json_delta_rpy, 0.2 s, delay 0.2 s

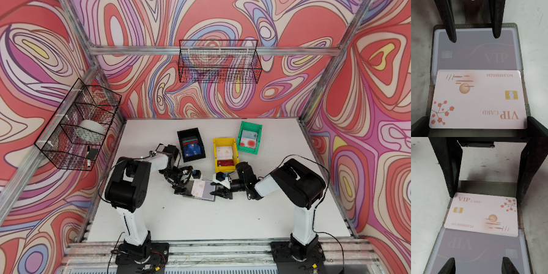R 259 22 23, 5 92 -39, 100 -7 -3, 43. L 275 120 24, -13 -63 -76, -98 20 1, 85. Camera -130 61 878, 64 -1 -77, -1 -100 0

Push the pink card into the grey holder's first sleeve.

{"right": {"position": {"x": 0.1, "y": 0.0, "z": -0.5}, "rotation": {"roll": 0.0, "pitch": 0.2, "yaw": 0.0}, "grip": 0.48}, "left": {"position": {"x": -0.3, "y": -4.7, "z": -1.0}, "rotation": {"roll": -1.2, "pitch": -0.7, "yaw": 0.8}, "grip": 0.87}}
